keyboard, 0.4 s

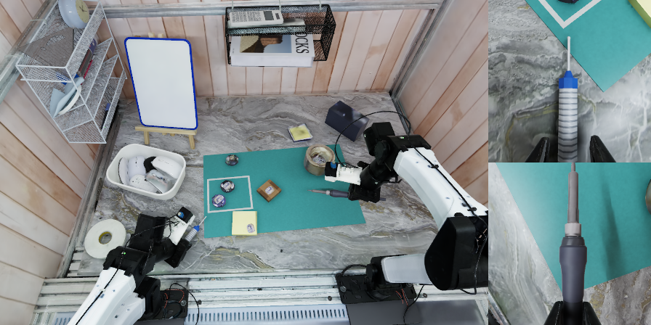R 289 748 391, -20 98 6, 31 0 95, 15. L -197 841 289, 31 83 46, 82 0 -57, 33. Camera 871, -2 83 56, 100 2 0

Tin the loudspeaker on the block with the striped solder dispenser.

R> x15 L> d1 f10
